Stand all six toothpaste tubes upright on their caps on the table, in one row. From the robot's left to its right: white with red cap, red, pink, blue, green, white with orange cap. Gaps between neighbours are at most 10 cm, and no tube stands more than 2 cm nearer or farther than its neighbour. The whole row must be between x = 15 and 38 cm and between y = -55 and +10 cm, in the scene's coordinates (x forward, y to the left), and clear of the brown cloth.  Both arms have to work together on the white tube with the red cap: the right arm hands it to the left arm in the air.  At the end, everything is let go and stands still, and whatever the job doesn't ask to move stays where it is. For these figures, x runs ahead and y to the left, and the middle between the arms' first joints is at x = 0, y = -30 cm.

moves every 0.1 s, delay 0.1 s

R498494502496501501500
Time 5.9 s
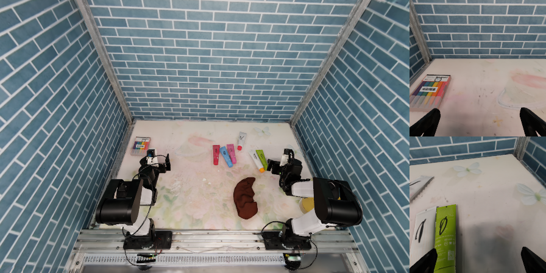C550 R609707380508549587599505488093 L446693378502517598600500498093

R496488503491502502500
R486479512487503502500
R476472521484504503500
R469483522481505503500
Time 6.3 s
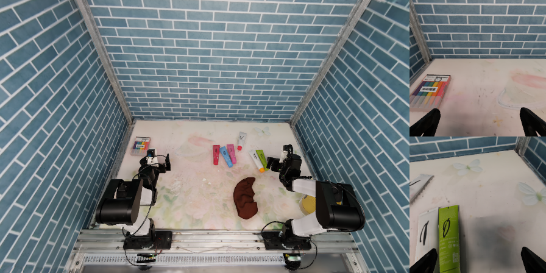C550 R605701385508556582599505488093 L446693378502517598600500498093

R469496517478507504500
R471509512476508503500
R472513511477508502494
R471509513479508502494
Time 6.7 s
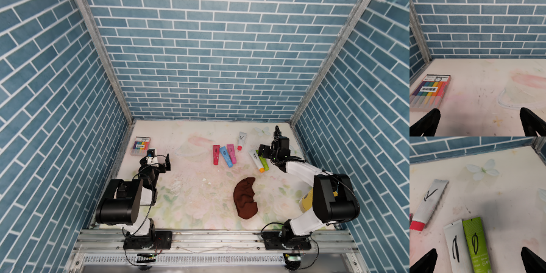C550 R595697394507568573599506485092 L446693378502517598600500498093

R471505516482508502500
R470505517483507502488
R470507516483507501488
R469508516482507501493
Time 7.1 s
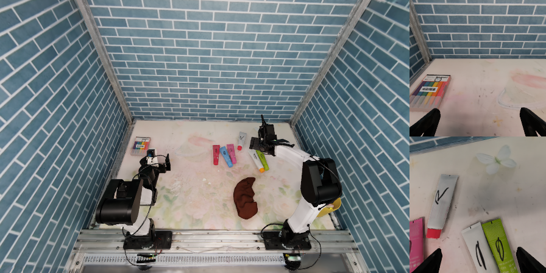C550 R582698404508580559598506479077 L446693378502517598600500498093

R470510514482507501486
R474510510482506501487
R480511505483506500493
R484510501484505500500
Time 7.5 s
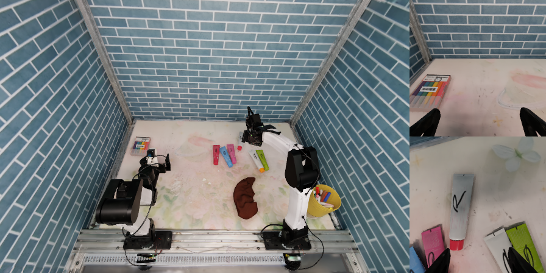C550 R573700412508587549597505475064 L446693378502517598600500498093

R489509496487503499500
R490509493488503500492
R490509493488502500492
R489508497489502501500
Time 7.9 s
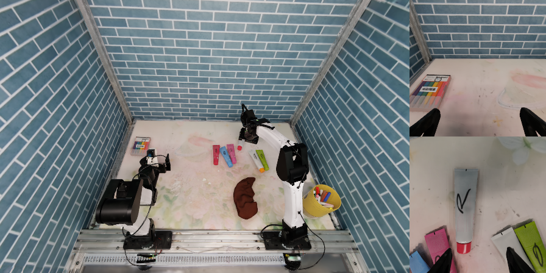C550 R570702415510592538596502471057 L446693378502517598600500498093

R489508497490502501500
R489509494490501501500
R491507493491501501500
R492508492490501501500
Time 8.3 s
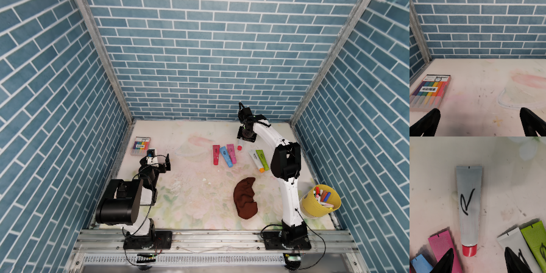C550 R568703417509594533595501469057 L446693378502517598600500498093

R493510493489501501500
R494509492490501501500
R496508490492501500500
R498506488493501500500
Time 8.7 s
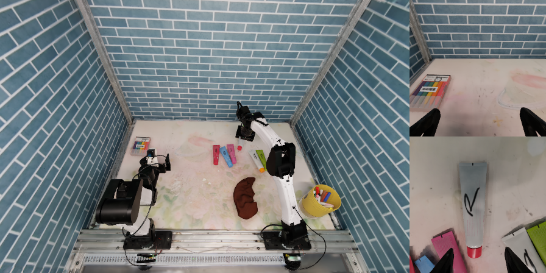C550 R566705417508596527595501468057 L446693378502517598600500498093

R498503491496500500500
R497502494
R497502495
R497502495
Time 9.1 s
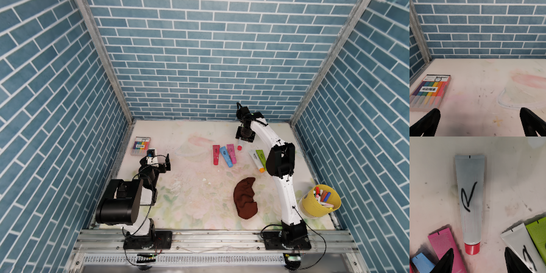C550 R566705416508596525595500468057 L446693378502517598600500498093

R497502496
R498501498
hold
hold
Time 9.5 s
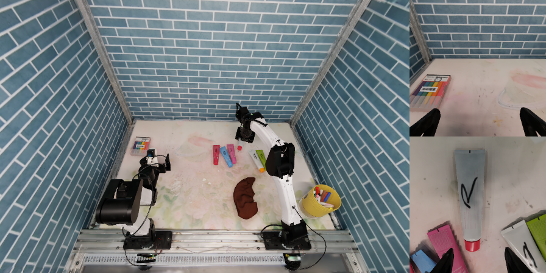C550 R566706415508597523595500468057 L446693378502517598600500498093

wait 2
R500505505
R500510509
R499515514
R500518516501500499500
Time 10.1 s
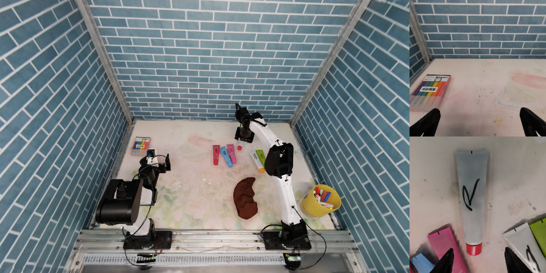C550 R565708417508597523595500468057 L446693378502517598600500498093

R501515516
R503512514
R503509509
R505510502499500500500
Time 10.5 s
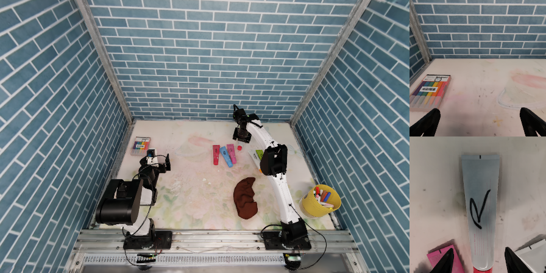C550 R564714421508597524595500468057 L446693378502517598600500498093

R505513498497500500500
R504515498497500501500
R503516499497500501500
R504519499496500501500
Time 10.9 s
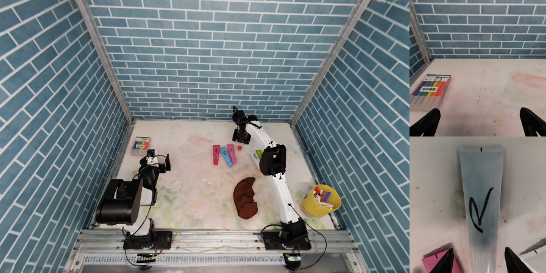C550 R564717420508597522595499468057 L446693378502517598600500498093

R504517499497500501500
R504512500
R503505501
R504500503
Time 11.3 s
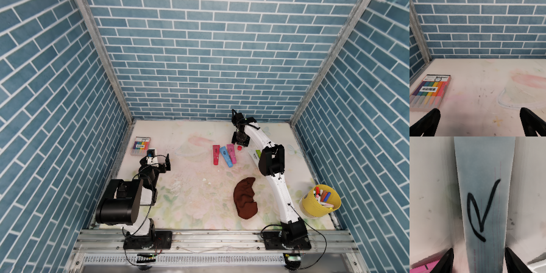C550 R563722419507598518595499469056 L446693378502517598600500498093

R504500503
R505500502
R504500502500500500494
R504500501500500500494
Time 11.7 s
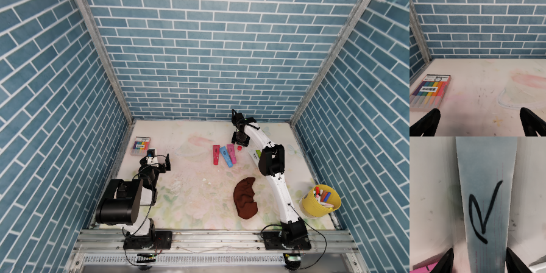C550 R563722419507598518595499469054 L446693378502517598600500498093

R504499501500500500489
R503500501500500500489
R503500500499500499489
R502499499499499499489
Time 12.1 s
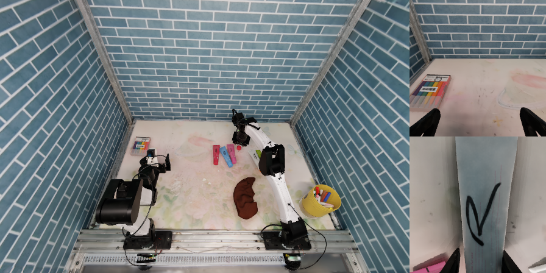C550 R563722420506598518595500468039 L446693378502517598600500498093

R501499499500499499489
R500500500500499500489
R499500500500500500489
R499499500500500500489
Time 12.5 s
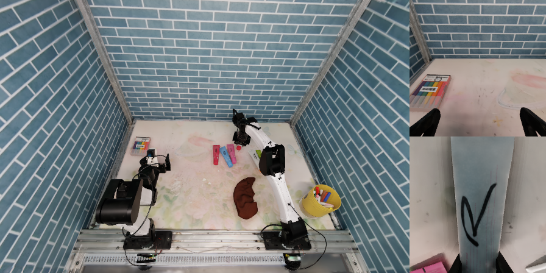C550 R564722419507598518595499469030 L446693378502517598600500498093

R499499500500500500494
R499499500500500500494
R499499500500500500494
R500499501500500500504
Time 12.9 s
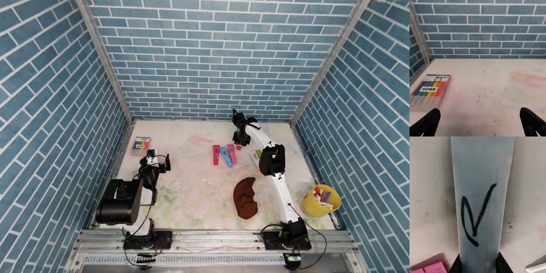C550 R564722419507598518595499469030 L446693378502517598600500498093

hold
hold
R500495502502500500500
R500490503
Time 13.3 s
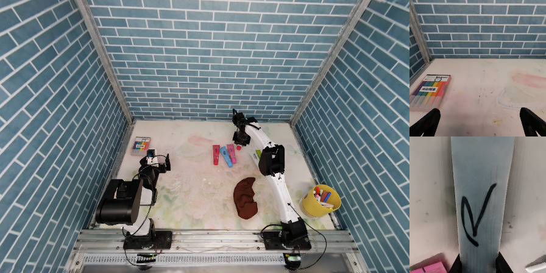C550 R564722419507598517595499469030 L446693378502517598600500498093

R501481505505500499500
R502472507507500498500
R503463509509500497500
R505451511512501497500
R504448511515496500500
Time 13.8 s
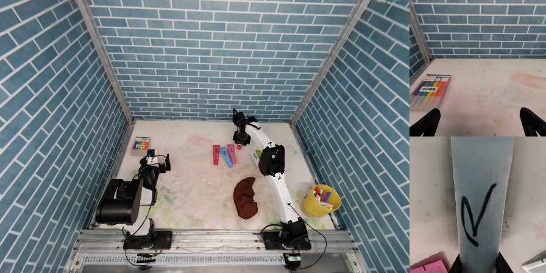C550 R565720420508598519595498469030 L446693378502517598600500498093

R502450508517491503500
R500452506520485506500
R494453511524482510500
R490456514527480512500 L502498500501505499500
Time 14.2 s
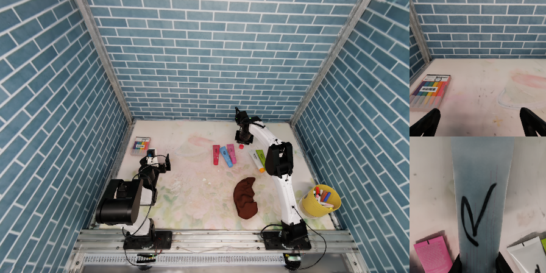C550 R566714416505597525597500478030 L446693378502517598600500498093

R489457514527479514500 L504497501501511499500
R487457512528478514500 L511494502502518498495
R484456509528477514500 L519491504503524498495
R483455506528476514500 L533488507504529498495
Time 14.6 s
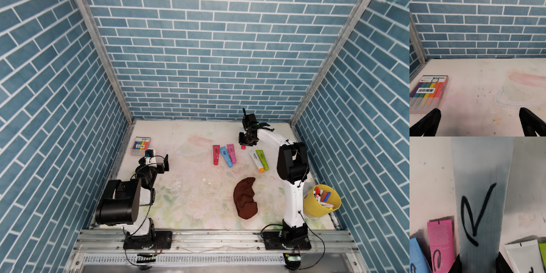C550 R566709413488591539599514499030 L446693377512517598599497489089

R481454504528476515500 L541485510505532497500
R480454501528476515500 L548484510505532497495
R480455499528476515500 L551485510505532497500
R483458503524482512500 L538487506505524498500
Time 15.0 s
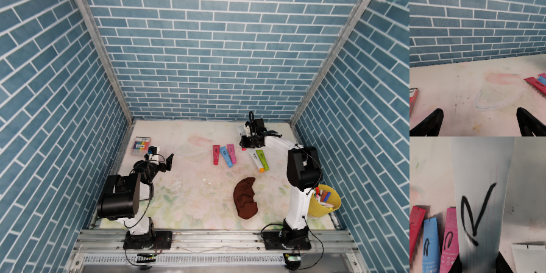C550 R563706408468582548595524521030 L457690381538514591592494462083

R483459502524482511500 L540488506504522498500
R483459500524482511500 L542487506505522498500
R485462496521483511500 L540486508505520498500
R485461496521483511500 L542487508505520497494
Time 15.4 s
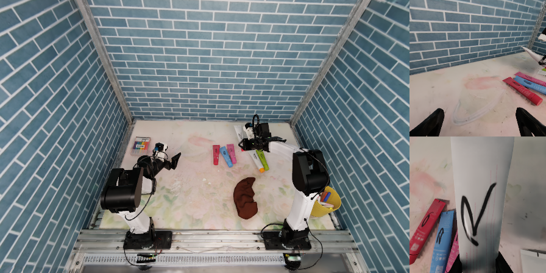C550 R561703406457575551589527536030 L467689383555511583584494446083

R484460495522482512500 L543487507504520497494
R484461493522483511500 L542487508504520497500
R483462491522482511500 L543487508504520497500
R483461491523482511500 L544488508503520497500
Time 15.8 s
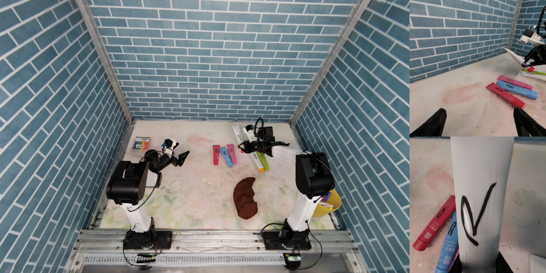C550 R559701402445566551582530549030 L479687386570507571572495431078

R484462492522482511500 L543490506502519497500
R484462491522482511500 L545490506502520496494
R484462490523481512500 L544492506501521496494
R484463488522482511500 L542494506500520497500
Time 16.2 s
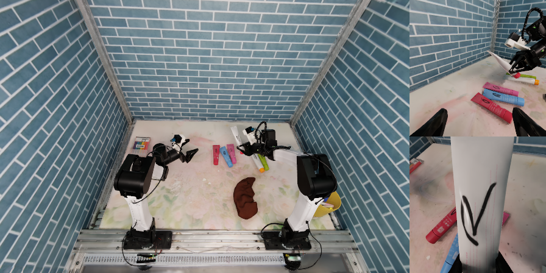C550 R556700399433556549572530563030 L493684389582503557558496418074

R484464487523481512500 L543493505501520497500
R483463487523480512500 L544493504500521497500
R485464488522481511500 L539496503499520498500
R485467487522480511500 L540498503498521498494
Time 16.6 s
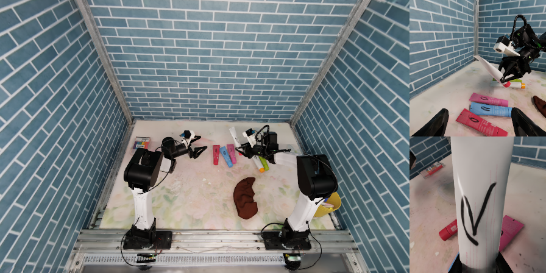C550 R553697395422544545559528575030 L506682392591499541541498409072

R484473486522480511500 L540498502498522498494
R486479486519482510500 L534500501498519498500
R487484487517482510500 L531501498497519499500
R488485488516482509500 L526501497497519499500
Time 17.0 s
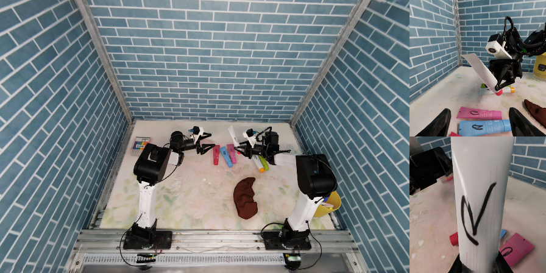C550 R550692393413532538546521587030 L518680394597496522522500403067

R489485488516483509500 L524500500498518499500
R491485490514486507500 L520501499497515499500
R492483491514487507500 L517501496497514500500
R493483493513488507500 L514500496498513500500
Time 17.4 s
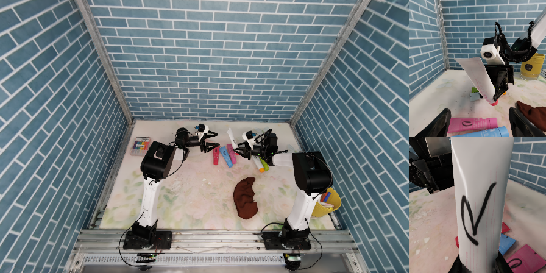C550 R547692391407523529533516593030 L525680394600495506506499400067

R493484494513488506500 L513499497499512499500
R494485495512489506500 L512500497499512499500
R494484495512490505500 L511501497499511500500
R494484495512489506500 L511500496499512500500
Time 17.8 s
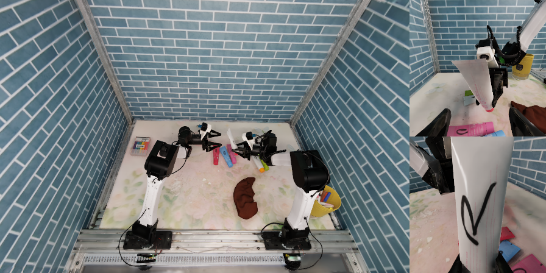C550 R546692391405519525527513595030 L528680394600493496496500400067

R493485495513488506500 L511499496499513499500
R494486496511490505500 L508500497499510500500
R496487495510492504500 L505502496498507500500
R498486494508494503500 L502501496497504501500
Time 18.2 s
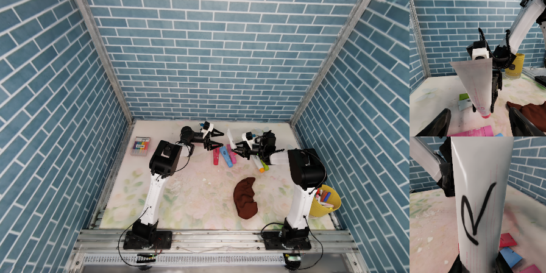C550 R545692391403514519521508597030 L531680394599492486486501401067

R498487495507495503500 L502500498
R498488496507495503500 L503502500
R498488496506496503500 L503502500
R499491496505497502500 L503502501
